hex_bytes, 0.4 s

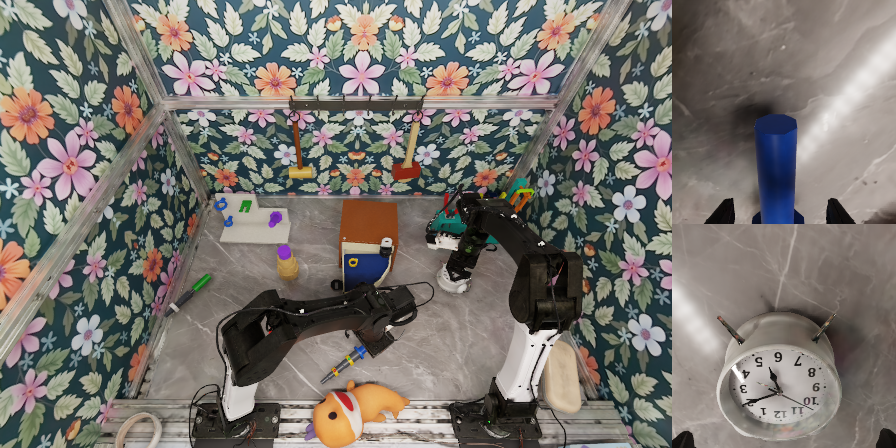R 358 801 501, 0 100 0, 50 0 87, 93. L 87 840 293, 7 100 6, 58 1 -81, 48. Camera 889, 0 77 64, 100 1 0

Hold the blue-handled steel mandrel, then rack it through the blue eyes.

8008008008008008000027F97FC8A28008008007F0
